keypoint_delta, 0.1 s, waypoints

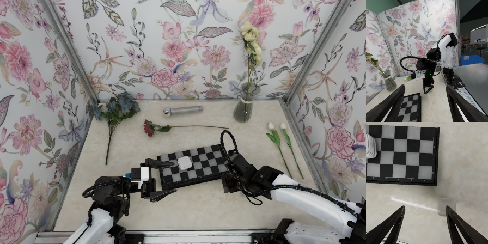R 193 788 337, -12 89 45, 97 1 23, 77. L -42 590 261, 98 -20 7, 11 20 -97, 77. Camera 880, -1 78 63, 100 1 0

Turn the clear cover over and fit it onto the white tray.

R540509481498505488505503495 L500500500501502496500500505
